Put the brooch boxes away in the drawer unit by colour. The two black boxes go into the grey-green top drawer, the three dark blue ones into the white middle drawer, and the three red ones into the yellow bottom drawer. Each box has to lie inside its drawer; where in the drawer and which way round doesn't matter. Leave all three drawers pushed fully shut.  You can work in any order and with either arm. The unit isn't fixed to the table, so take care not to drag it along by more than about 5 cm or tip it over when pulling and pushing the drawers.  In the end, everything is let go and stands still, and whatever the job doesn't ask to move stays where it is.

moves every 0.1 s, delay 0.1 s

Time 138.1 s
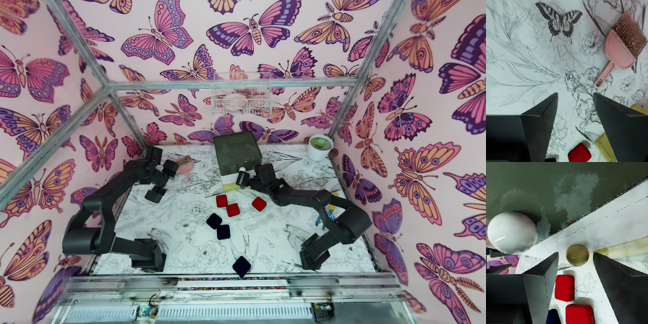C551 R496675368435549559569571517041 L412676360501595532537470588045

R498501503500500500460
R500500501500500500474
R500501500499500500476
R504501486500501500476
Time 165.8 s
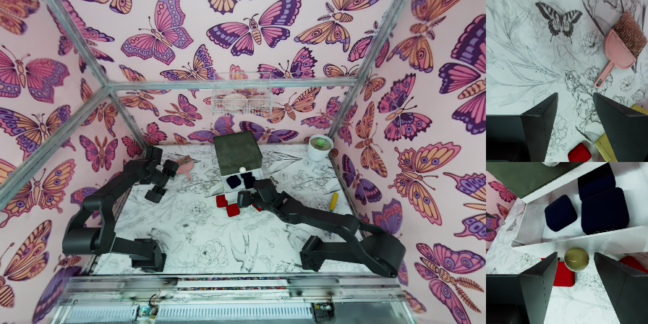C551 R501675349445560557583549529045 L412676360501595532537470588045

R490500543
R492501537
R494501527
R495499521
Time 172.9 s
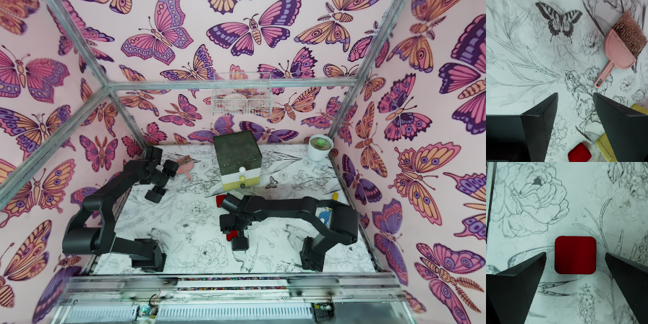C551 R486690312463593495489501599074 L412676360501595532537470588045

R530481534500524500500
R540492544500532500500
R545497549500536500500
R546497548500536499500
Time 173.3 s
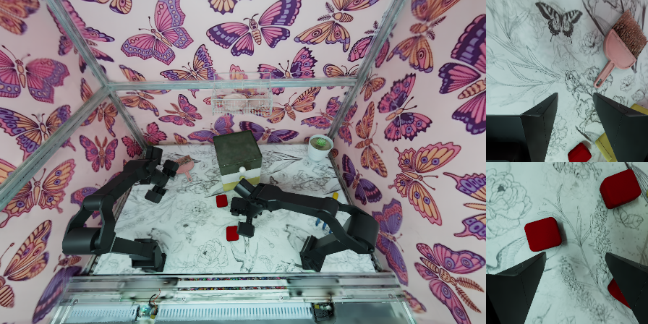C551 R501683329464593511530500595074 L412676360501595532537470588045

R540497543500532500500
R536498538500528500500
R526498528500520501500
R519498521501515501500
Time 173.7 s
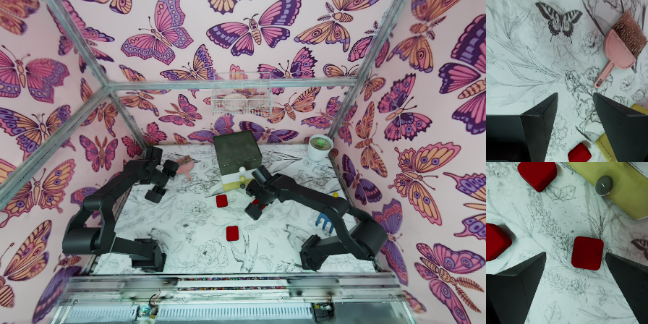C551 R516682344471593524564500577074 L412676360501595532537470588045

R509499511501508500500
R503500503
R500500500
hold
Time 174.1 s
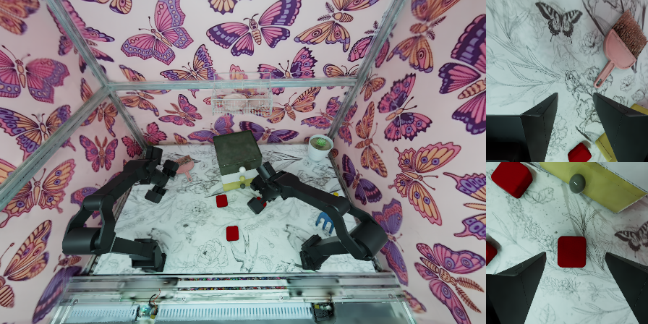C551 R518682346473592527569499572074 L412676360501595532537470588045

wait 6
R498513501
R497526502499502500500
R498535500
R499536500
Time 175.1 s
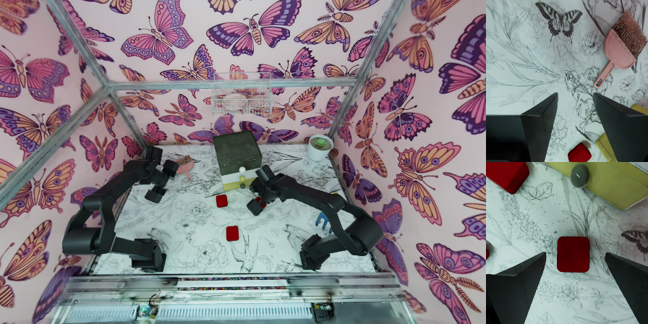C551 R517690346473593526570500571074 L412676360501595532537470588045

R500527500
R500516501
R500507500500500500460
R501504499500500500460
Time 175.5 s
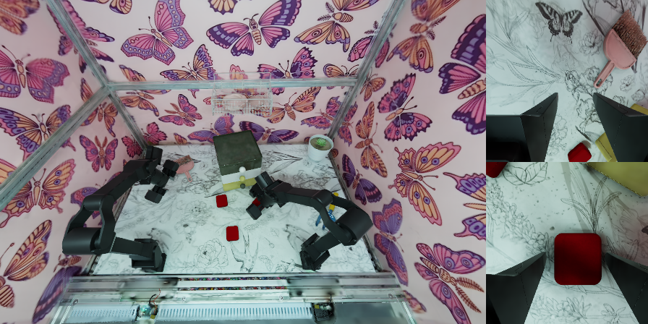C551 R517698346473592527570500571060 L412676360501595532537470588045

R501501500500500500460
R500500499500500500460
R501500500500500499460
R501501500500500499460
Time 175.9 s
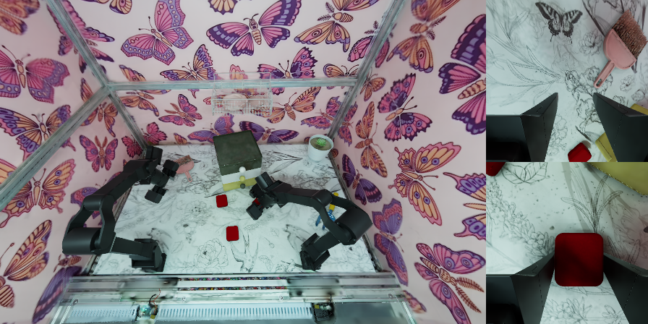C551 R517698346473592527570500571051 L412676360501595532537470588045

hold
hold
R500485499
R500470499
R497465488500503500490
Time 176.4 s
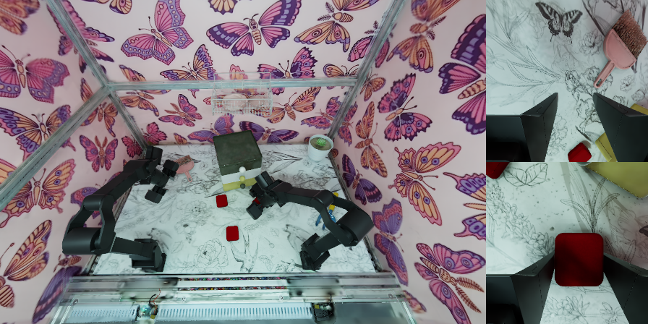C551 R517695346473593527570500571051 L412676360501595532537470588045

R495470475498505499490
R492484455498507499490
R490497441499508499490
R490506436501506500490
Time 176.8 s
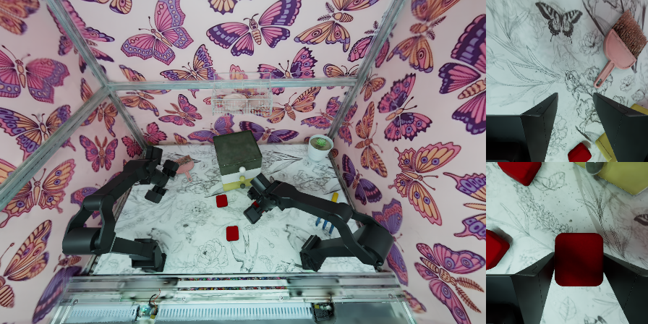C551 R515686333477594527575499566051 L412676360501595532537470588045

R490506439502503501490
R493517458
R496527475501499502490
R498525491
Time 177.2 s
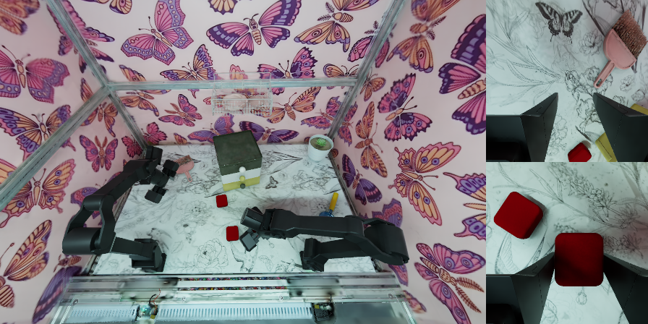C551 R512691313478593530578498563051 L412676360501595532537470588045

R499517496
R500508500500501500520
R500503500501500500520
R498500500501500500519
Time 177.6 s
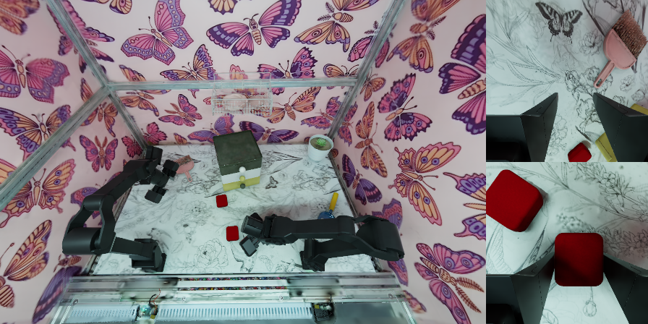C551 R512697311477592531577499564060 L412676360501595532537470588045

hold
hold
hold
hold
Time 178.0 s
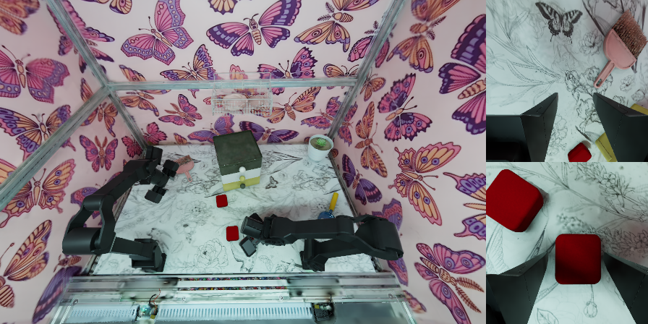C551 R512697311477592531577498563069 L412676360501595532537470588045

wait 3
R501488500 L514502495499507503500
R501475500 L527504491498513505500
R506465508499506506500 L546506486498523509509
R515464514498511511500 L557507483498528511509
R523470524499520520500 L564507483499532513512
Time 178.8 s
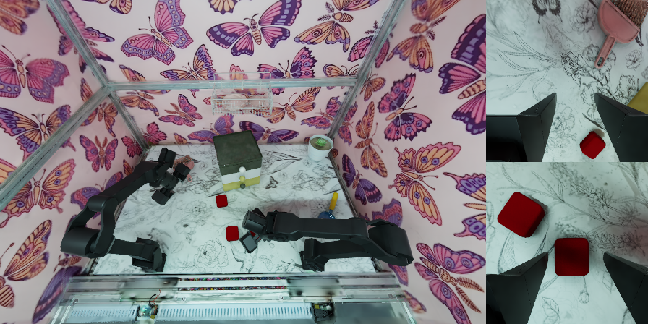C551 R513687313474591532581502559069 L425678356500595530558475578052

R530479530500526524500 L564507484500532514505
R531486530503526523500 L564506486502531515510
R528487528505524521500 L564506488503529514506
R520490520505517516500 L555504492504523512509
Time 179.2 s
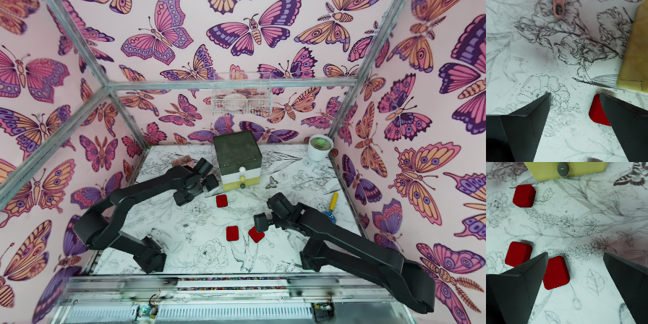C551 R526678326460579547591530527069 L454681350494595532591492540067

R515493515505512511500 L547503495504519510500
R506497507503505505500 L533502498503513507505
R502499503 L524501499502509505500
L511500500501504503500
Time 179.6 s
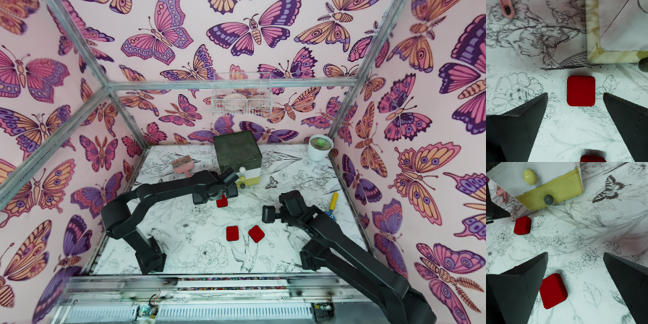C551 R529676330458572555590539518069 L468682348492593537598500521071

L504500500
hold
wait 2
L503512499
L507525498
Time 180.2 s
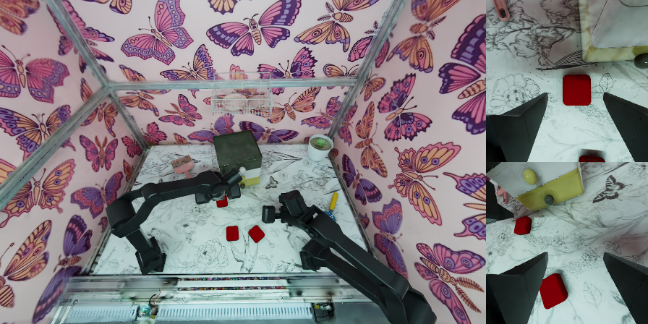C551 R529676330458572555590539519069 L470683349491592538598502519071

L506534497
L503535498
L500526500
L500516500
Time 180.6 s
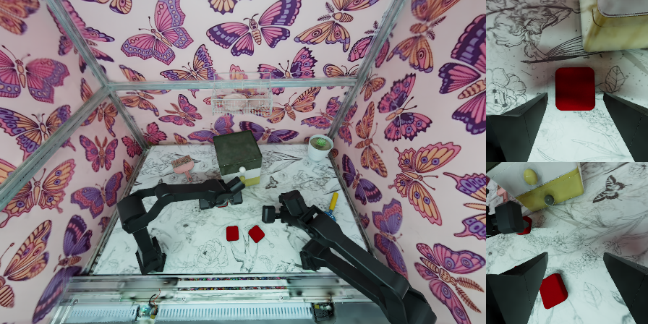C551 R529676330458572555590539519069 L472695348491592538598502518071

L500507500500499499460
L500503500500499500460
L500501500500500500460
L500500500500500500460
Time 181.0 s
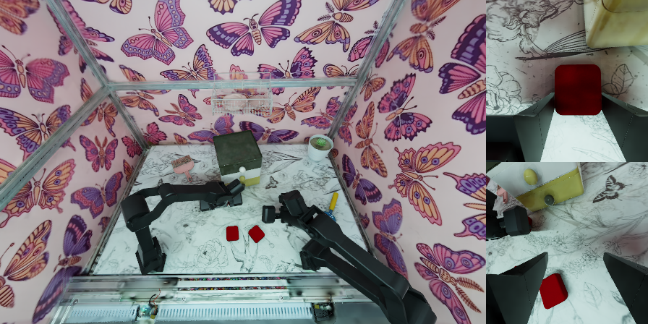C551 R529676330458572555590539519069 L472698348491592538598502519051

L500500500500500500460
L501500500500500500460
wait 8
L499487500
L499475500
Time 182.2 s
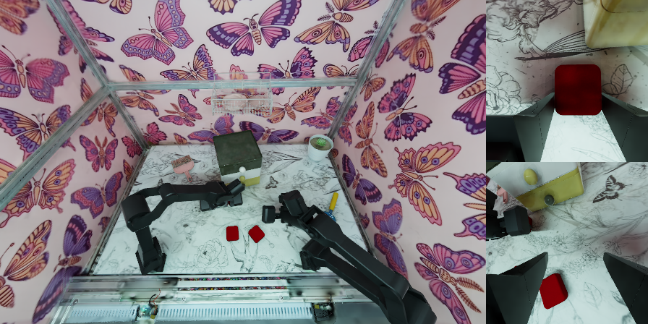C551 R529676330458572555590539519069 L472697348491592538598502519051

R492504510501500500500 L490463499499496495490
R482506521503499500500 L480460497496492491490
R473507531504500500492 L462468495494485485490
R470509534505500499492 L450478493492480480490
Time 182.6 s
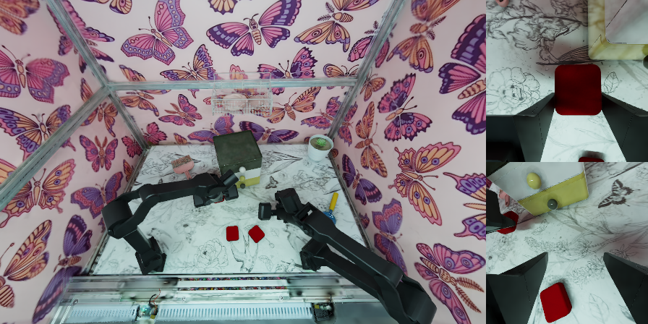C551 R524678335457571556590539520066 L466684347496594534596495527051

R468510537505501500493 L452486494493479480490
R467509539506501500500 L459488494495481482490
R469509536505502500493 L471491496498485487490
R471508533505502500500 L478494497499489491490
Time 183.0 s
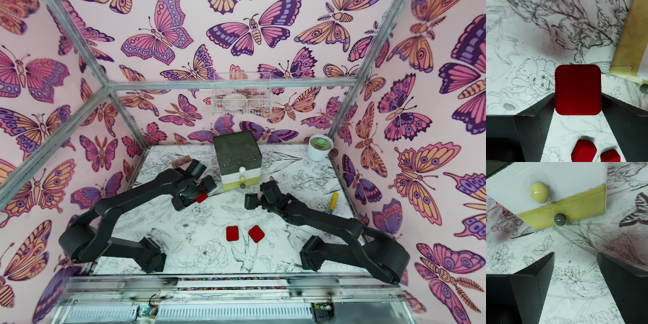C551 R512682349458567561591537522053 L449677345512595528581475553051

R478506526503502500495 L489497498499495495490
R483505520502501500500 L496499499
R491503510
R497501503
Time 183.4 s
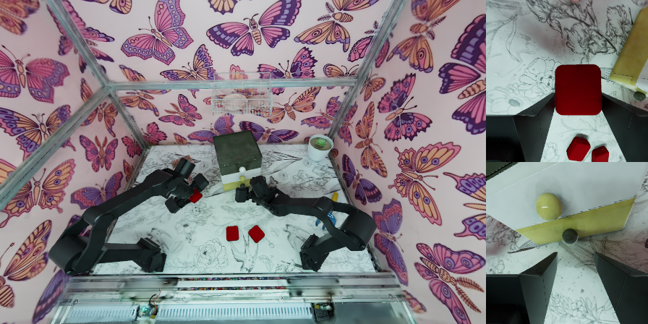C551 R503685359460565564591535522047 L445676344516595528575470559051

hold
hold
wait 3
R494505508
R488511516501499500500
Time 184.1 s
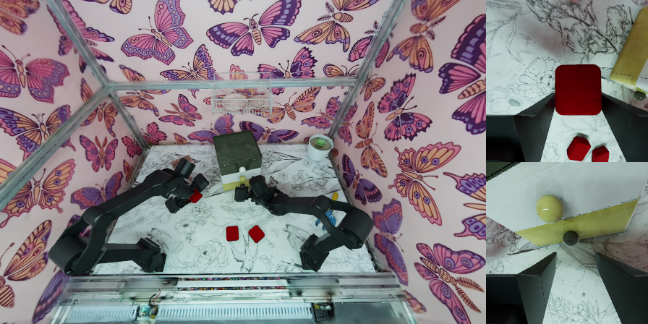C551 R502686360460565564591535521047 L445676344516595528575470559051

R485515522500499500494
R486517523500499500494
R490514516
R494509510
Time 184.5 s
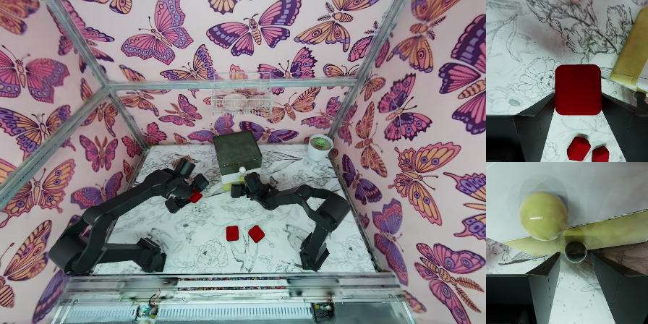C551 R497692368459565564591536522043 L445676344516595528575470559051

R497504505500500500460
R498503502500500500460
R500501501500500500474
R501501500500500500476
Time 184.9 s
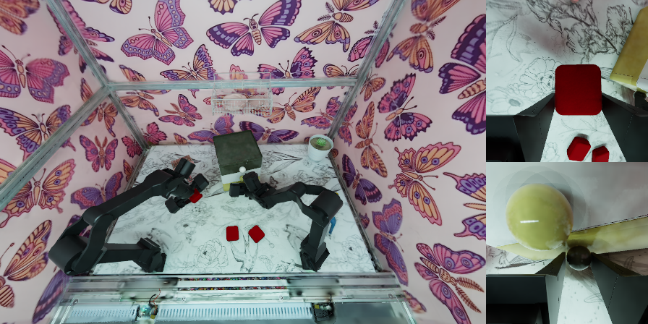C551 R496693369458564564591536523025 L445676344516595528575470559051

R504501485498499500476
R509502471496499499476
R511501457495498498490
R511501452494498498490
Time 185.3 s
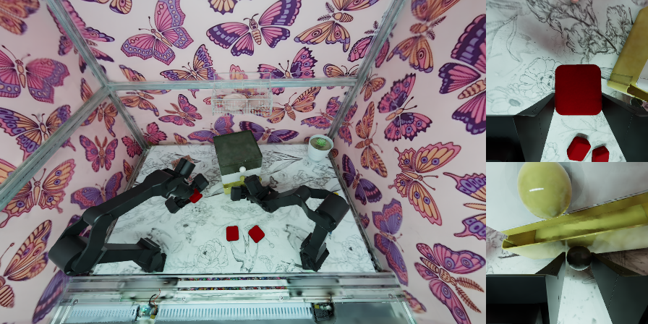C551 R498693362458567562590536523025 L445676344516595528575470559051

R512501451494498499490
R511500453495498499490
R511500456495499499490
R510499459496498499490
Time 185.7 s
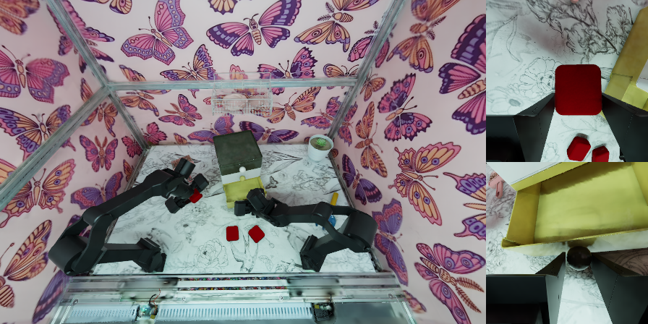C551 R503693340458573554591536523025 L445676344516595528575470559051

R508499469497498499490
R506500477
R503498489499499500521
R501499495500499500521
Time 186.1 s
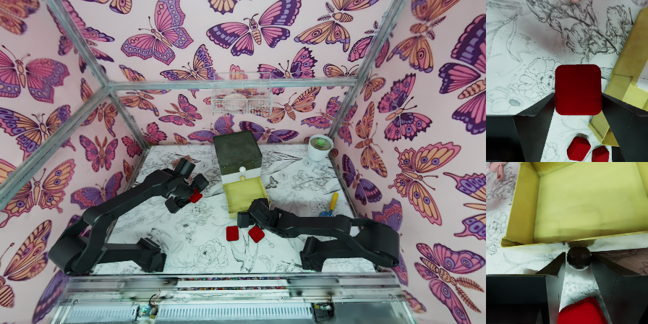C551 R506693330458575551591535523026 L445676344516595528575470559051

R500499500500500500520
hold
hold
hold
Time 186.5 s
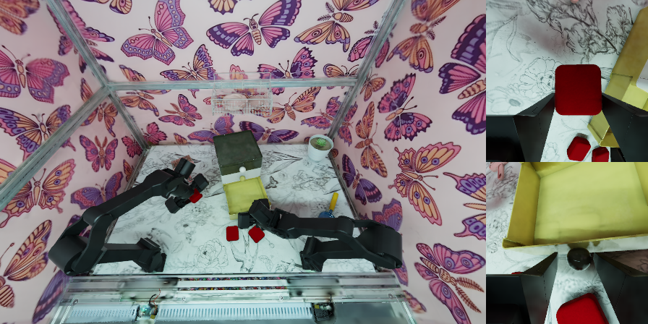C551 R506692330458575551591535523045 L445676344516595528575470559051

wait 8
R508490495
R515480491
R529469498498505498500
R540464507495510495500
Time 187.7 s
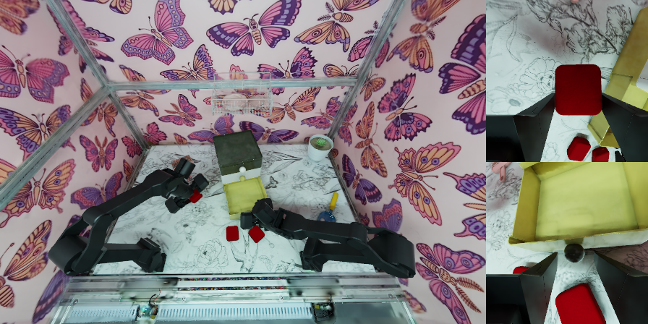C551 R510687329459576551591535522045 L445676344516595528575470559051

R551465512492516494500 L514497497500505502490
R558470511490519494500 L527495494500510504490
R563478509490524496500 L546490492501517506490
R565485506490526496500 L557489491501519508490
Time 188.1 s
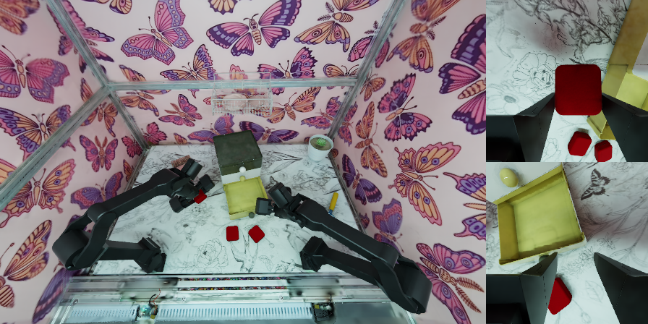C551 R531674333477584550596529496045 L452675343515595526582473551051

R562494501490528498500 L565490493502519509490
R559498498490529500500 L566493496503517510490
R556504496491530502500 L565496502505513510490
R555506495493531502500 L565499506506510510490
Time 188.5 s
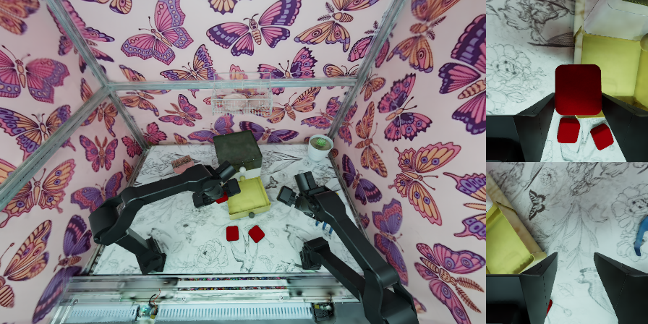C551 R559672334500591541583523450045 L481672341508596526596486525051

R549510494493528502500 L559503513506505510490
R544510494495526503500 L553506516506503510490
R531509494496519503500 L542510520506500509490
R522507496498513502500 L536511521506499507490
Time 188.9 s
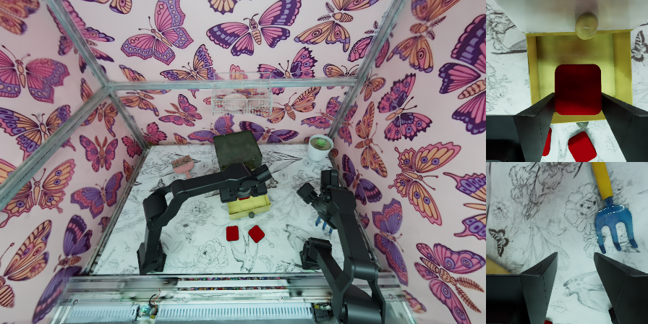C551 R576675331509594532559521422045 L502675347496594534598498518051

R510503499499506501500 L525509518504499505490
R504501500 L517507514503499504490
L508504507
L502501502
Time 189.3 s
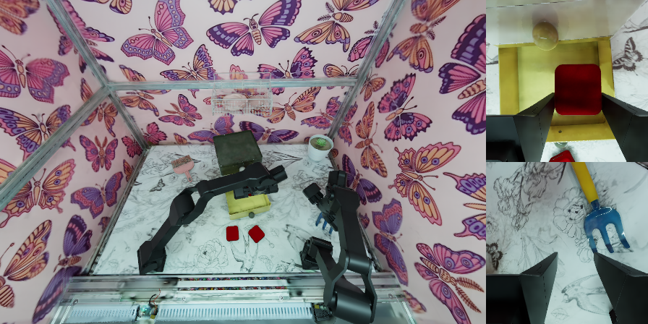C551 R579676331510595530555520419045 L509679353489592538598503520051

hold
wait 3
L501510501
L500522503
L499530506
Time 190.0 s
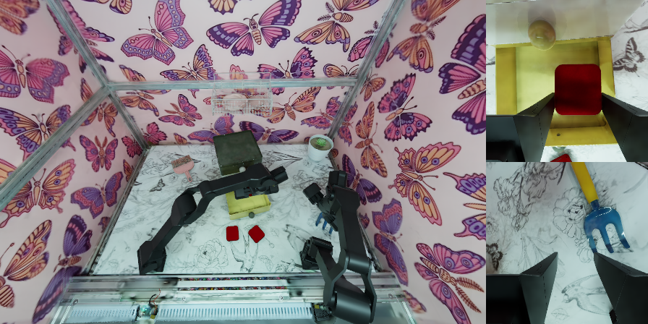C551 R579676331510595530555520419045 L510681353489592538598503520051

L498532509
L496527513
L496521518
L496513515
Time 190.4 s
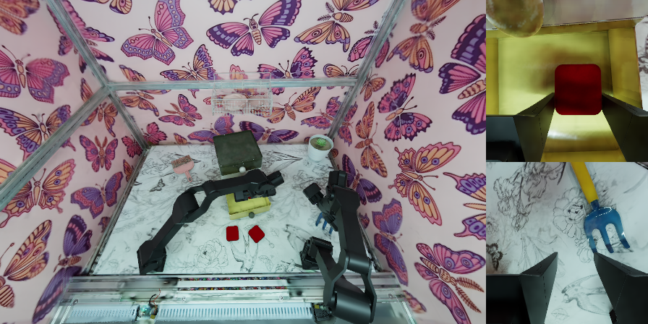C551 R579676331510595530555520419045 L508693358489592538598503521051

L497509511
L500504505500500499514
L501502502500500499510
L500501500500500500509
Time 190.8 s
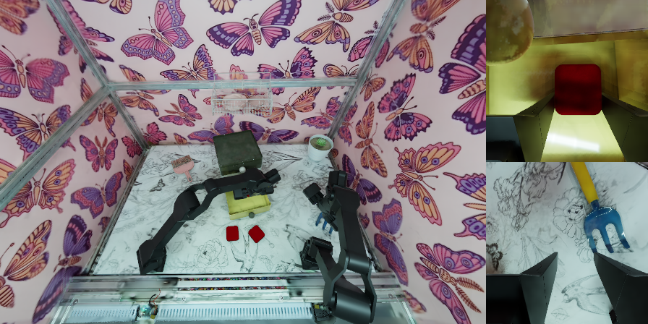C551 R579676331510595530555520419045 L507696361490592538598502521063

hold
hold
hold
hold
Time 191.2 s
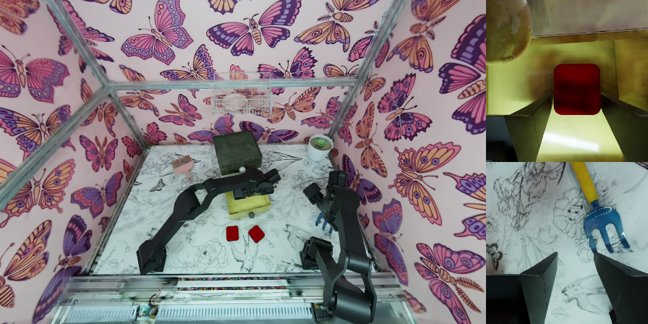C551 R579676331510595530555520419045 L508696361490592538598502521059

L503492491
L505485483
L505472481
L503463484
L496453484499501498500
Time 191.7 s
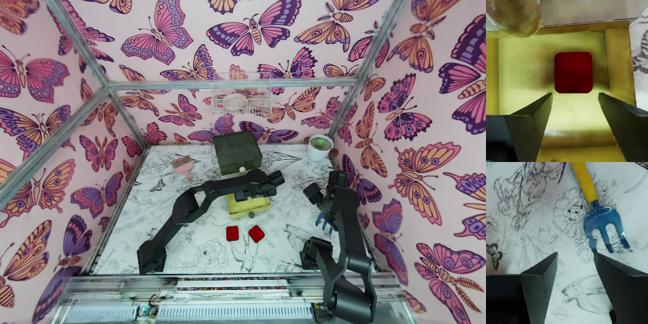C551 R579676331510595530555520419045 L510688355490592538598503520059

L488450481497501496500
R486501499500491499500 L473458474495501493500
R472504498499483499500 L461466470493501491500
R459505497500473498505 L449479474493499490500
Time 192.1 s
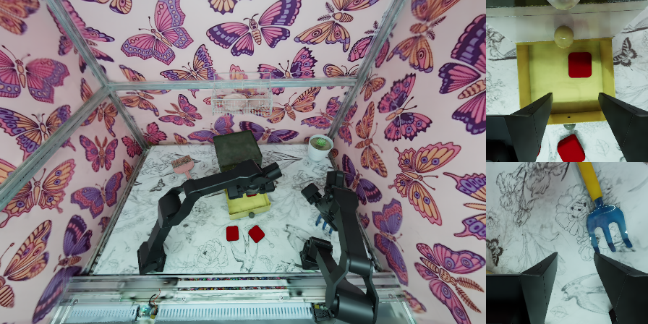C551 R575677331508595531561520423045 L503670346497594534598496519059

R453506496500468497505 L442487481493496490500
R450506496500465496505 L437497492495491490500
R450506495500465496500 L435504498495488490500
R450506494501465496505 L434510505497484491500
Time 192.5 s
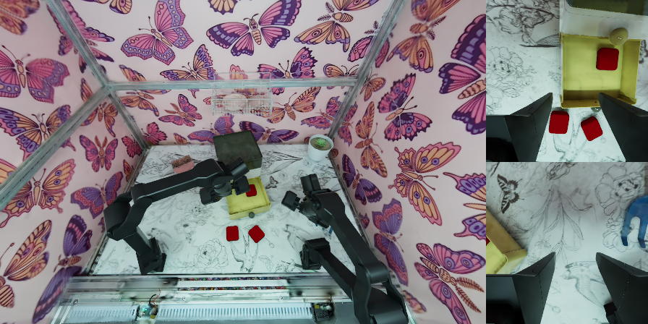C551 R554679329496595532592516464051 L476665340509596526593483531059

R449506492502465496500 L435514508497482492500
R447505489503465496506 L437518512498480493500
R445505486503465496500 L439520514499478493500
R445504481505466495509 L448518514500479494500
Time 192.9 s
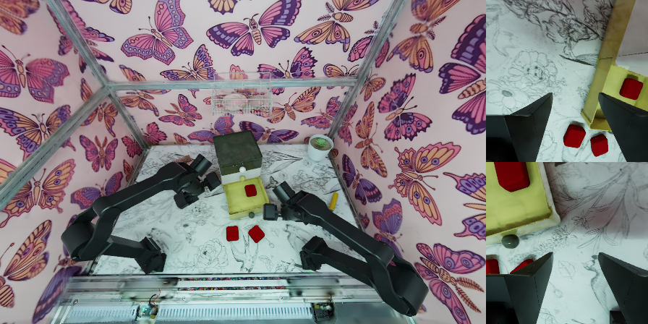C551 R536682325487594531599512506057 L453670344512596526581475553059

R446503477506466495507 L456516511500482495500
R457501473507469495509 L470511508500487496500
R468499471506473496505 L479508506501491497500
R481498476505480497506 L490504503500496499500
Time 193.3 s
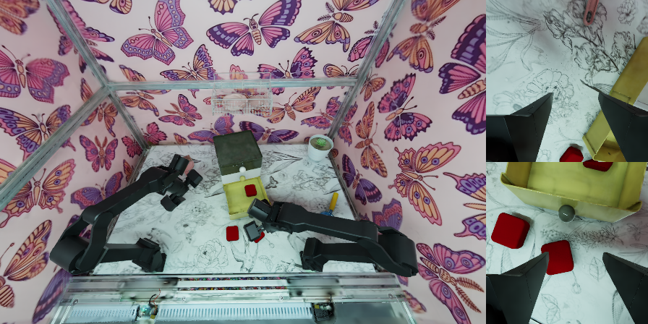C551 R517683315479593530587503549069 L437676348511595530565470570059

R490498481504486498500 L496502500
R496499491502494500500
R499499498
hold
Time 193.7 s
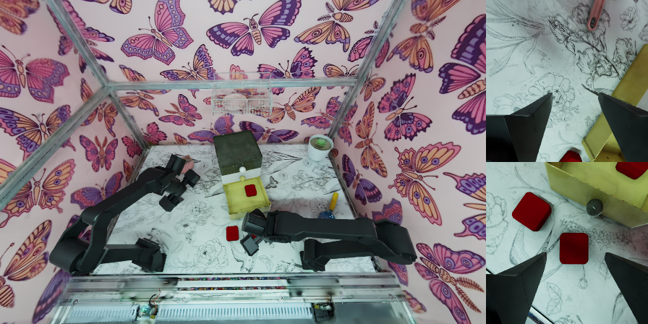C551 R513682309476592531578499563073 L436676348511595530563470571059

hold
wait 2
R501513499
R502526498
R502534499501500499500
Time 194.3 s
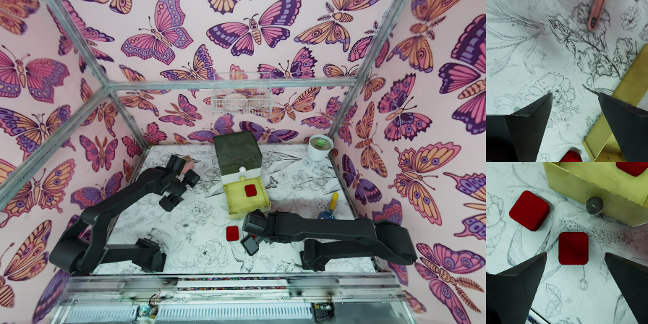C551 R514687309476592531577499563073 L436676348511595530563470571059

R501535500
R500526501
R500516501
R499507501500500501460
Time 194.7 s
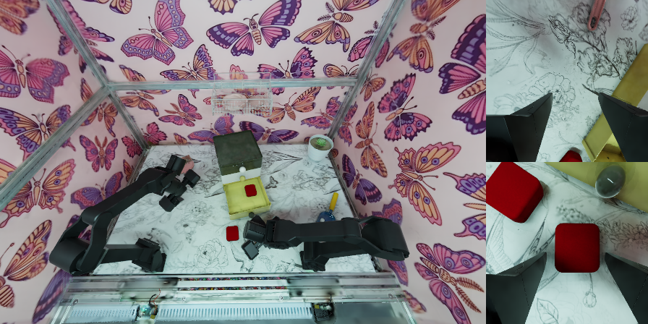C551 R514697309477592532577498563073 L436676348511595530563470571059

R500503500500500500460
R500500500500500500460
R500500500500500500460
R500500500500500500460
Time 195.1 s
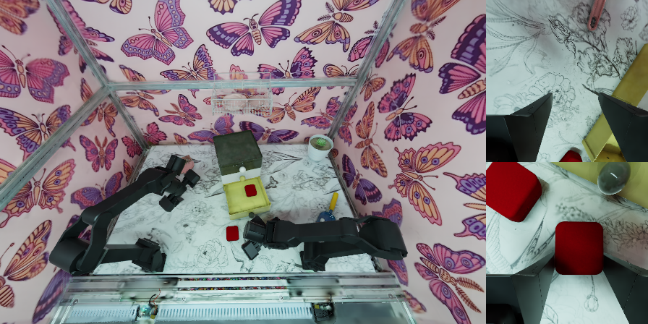C551 R514698309476592532577498563051 L436676348511595530563470571059

R500500500500500500460
R500488500
R500476500
R496461509500503501490
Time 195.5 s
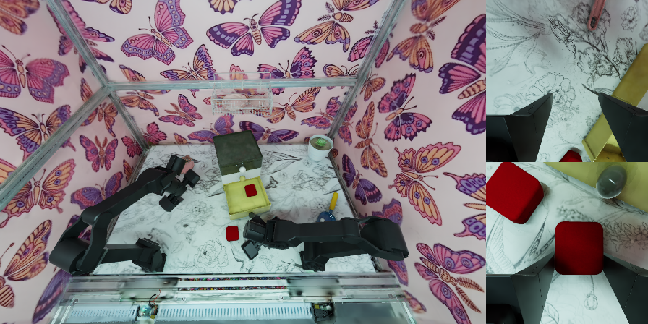C551 R514695309476592532577498563051 L436676348511595530563470571059

R496454517499506500490
R489455534500510501490
R486463544500512500490
R481472552500511500490
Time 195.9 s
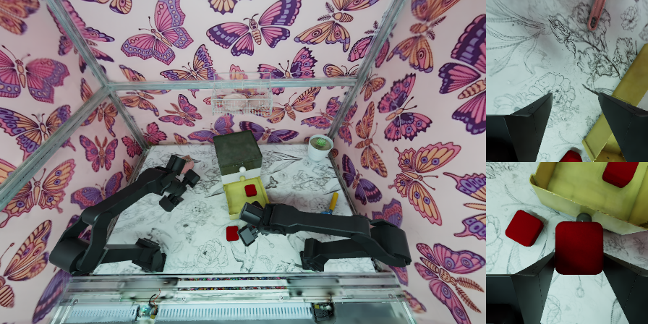C551 R510678321481592534585498553051 L436676348511595530563470571059

R478476553500508500490
R475487551500503500490
R472495549
R473506539500497500490
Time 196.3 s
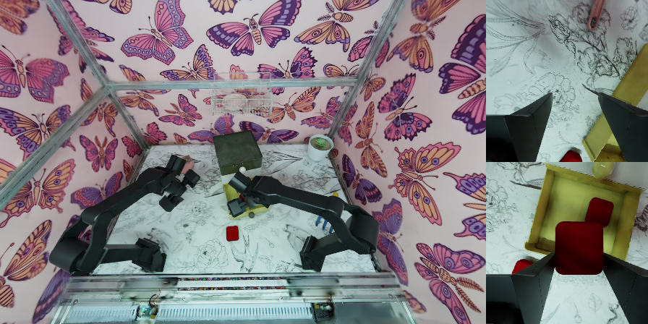C551 R500672341484593534588498547051 L436676348511595530563470571059

R476512529501495500490
R483514518501495500490
R488511511500497500490
R494505505
